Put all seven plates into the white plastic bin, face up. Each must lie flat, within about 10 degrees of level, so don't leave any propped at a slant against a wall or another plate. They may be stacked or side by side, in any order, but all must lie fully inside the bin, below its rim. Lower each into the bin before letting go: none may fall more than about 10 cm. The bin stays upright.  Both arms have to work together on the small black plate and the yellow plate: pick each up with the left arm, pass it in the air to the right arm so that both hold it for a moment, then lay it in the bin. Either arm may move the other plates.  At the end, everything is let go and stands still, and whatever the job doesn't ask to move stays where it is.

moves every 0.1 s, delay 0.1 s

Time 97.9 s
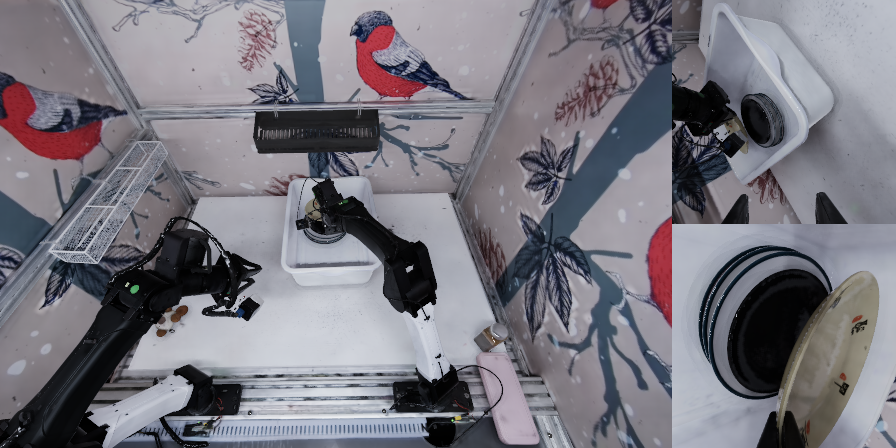C550 R495686404488578562482437576004 L453650335555565552447575461037

R498518513505499503496
R499513512505500503496
R501512509504500502496
R502513507503499501496
R502513506
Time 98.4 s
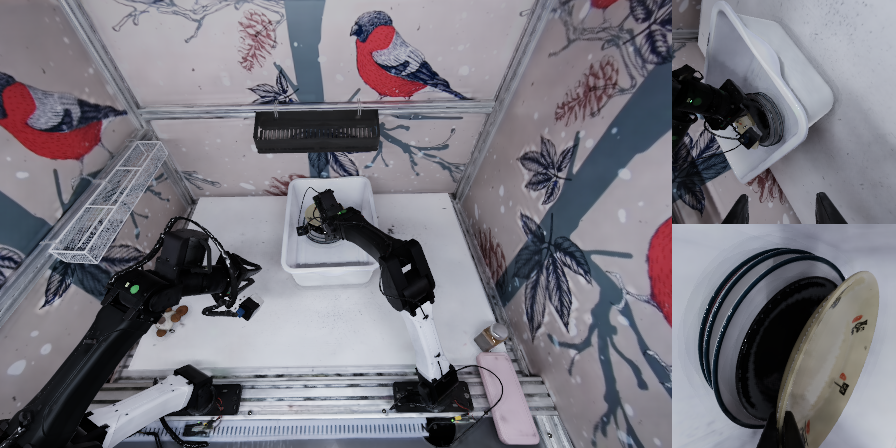C550 R494693406487576564483435574004 L453650336555565552447575461037

R502513505
R503511505
R503510505
R503510505
R503511505
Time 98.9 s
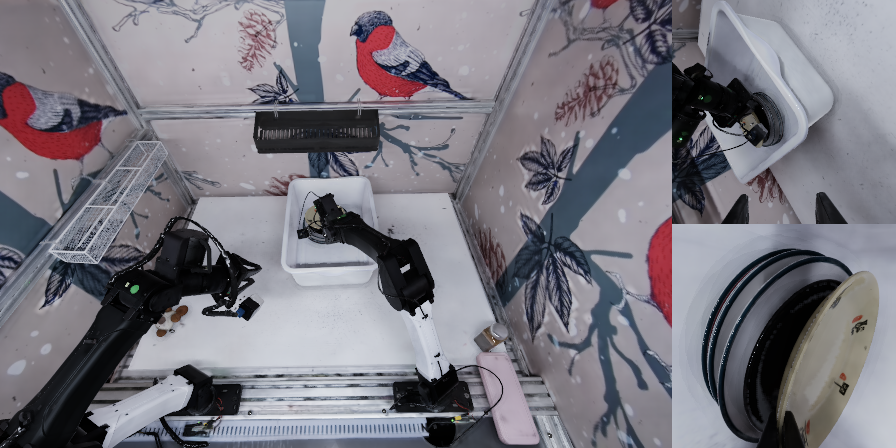C550 R494696406487575565483434573004 L453650336555565552447575461037

R503512505
R504509504
R504506504
R504503504
R504503504
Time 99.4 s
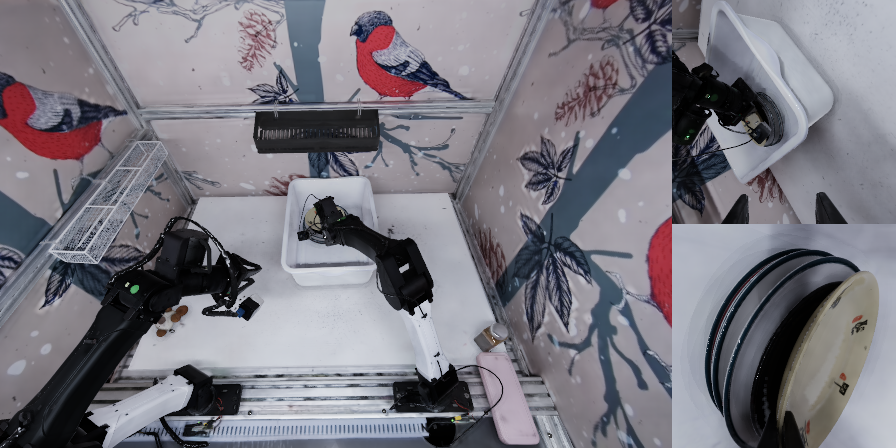C550 R494699407487575565483434573004 L453650336555565552447575461037

R504503503
R504503503
R503502502
R501501502
hold
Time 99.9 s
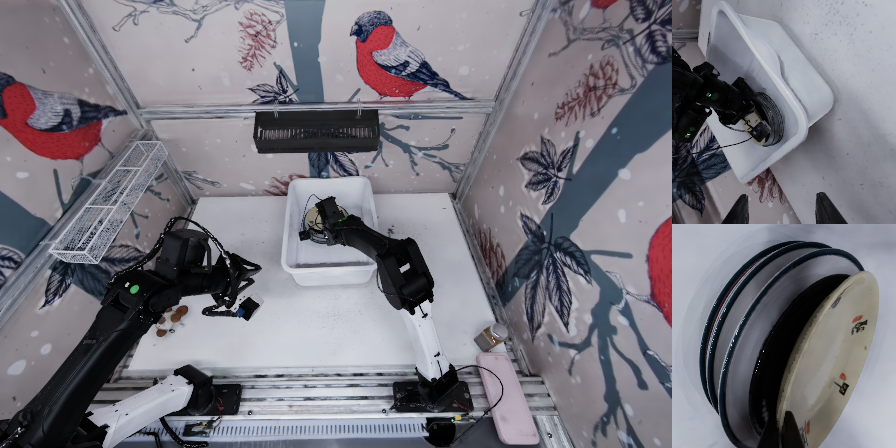C550 R495699408487574566483433572004 L453650336555565552447575461037

hold
hold
hold
R500501499500500500534
R500501499500500500534
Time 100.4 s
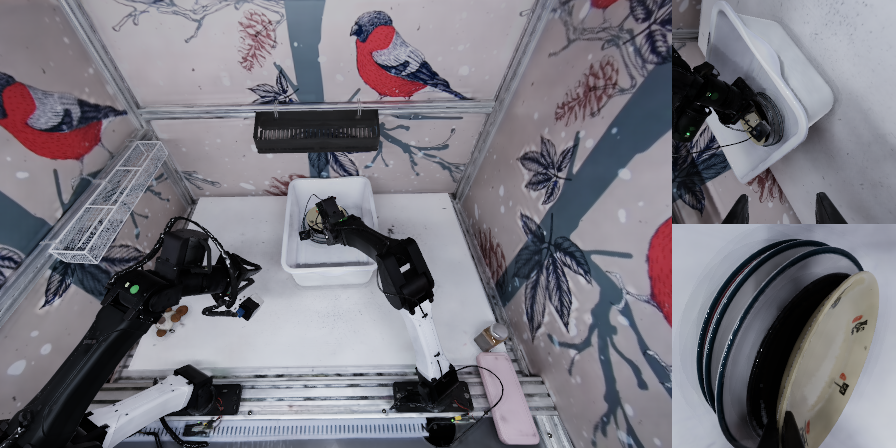C550 R495699408487574566483433572014 L453650336555565552447575461037

R500501499499500500524
hold
R500501498
R500501498
R502495493
R503489488
